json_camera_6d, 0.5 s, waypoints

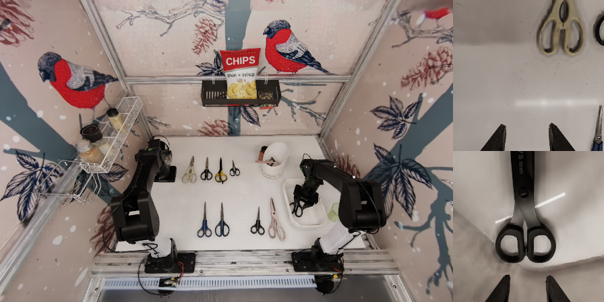R 345 259 868, -15 81 56, 89 36 -29, 32. L -272 138 869, 1 49 87, 100 0 -1, 38. Camera 883, 0 -65 -76
{"right": {"position": [0.345, 0.259, 0.868], "rotation": [0.437, -0.457, 0.775, 0.887, 0.363, -0.287], "gripper": 0.032}, "left": {"position": [-0.272, 0.138, 0.869], "rotation": [-0.001, -0.870, 0.492, 1.000, -0.003, -0.005], "gripper": 0.038}}

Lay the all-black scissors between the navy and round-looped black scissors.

{"right": {"position": [0.343, 0.285, 0.901], "rotation": [0.445, -0.464, 0.766, 0.883, 0.369, -0.289], "gripper": 0.032}, "left": {"position": [-0.272, 0.137, 0.869], "rotation": [-0.001, -0.871, 0.492, 1.000, -0.003, -0.005], "gripper": 0.038}}
